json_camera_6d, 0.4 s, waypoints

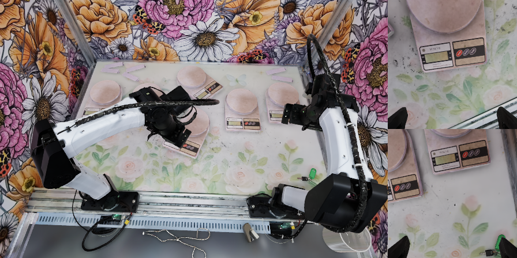R 370 -28 772, 10 14 99, 97 22 -13, 92. L -76 24 771, 12 34 93, 85 45 -27, 92. Camera 842, 0 -51 -86
{"right": {"position": [0.370, -0.028, 0.772], "rotation": [0.238, -0.965, 0.113, 0.966, 0.224, -0.130], "gripper": 0.092}, "left": {"position": [-0.076, 0.024, 0.771], "rotation": [0.513, -0.826, 0.235, 0.851, 0.452, -0.269], "gripper": 0.092}}

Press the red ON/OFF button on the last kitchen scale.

{"right": {"position": [0.370, -0.028, 0.772], "rotation": [0.238, -0.965, 0.111, 0.966, 0.223, -0.130], "gripper": 0.093}, "left": {"position": [-0.076, 0.016, 0.758], "rotation": [0.513, -0.835, 0.199, 0.846, 0.453, -0.282], "gripper": 0.093}}
